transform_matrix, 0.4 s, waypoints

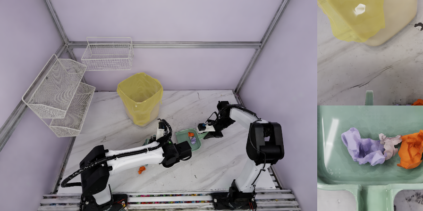R 318 -215 73, -6 50 -86, 98 19 4, 24. L 243 77 189, 79 31 -54, 13 -93 -34, 8. Camera -128 71 893, 63 -2 -77, -2 -100 1
right matrix: -0.182 0.982 -0.057 0.318 0.844 0.186 0.504 -0.215 0.505 0.043 -0.862 0.073; gripper: 0.024
left matrix: 0.605 0.133 0.785 0.243 -0.193 -0.932 0.307 0.077 0.773 -0.337 -0.538 0.189; gripper: 0.008

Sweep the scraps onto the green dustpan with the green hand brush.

right matrix: -0.185 0.978 -0.099 0.308 0.813 0.209 0.544 -0.206 0.552 0.021 -0.833 0.066; gripper: 0.000
left matrix: 0.531 0.204 0.822 0.249 -0.150 -0.933 0.328 0.061 0.834 -0.297 -0.465 0.186; gripper: 0.000
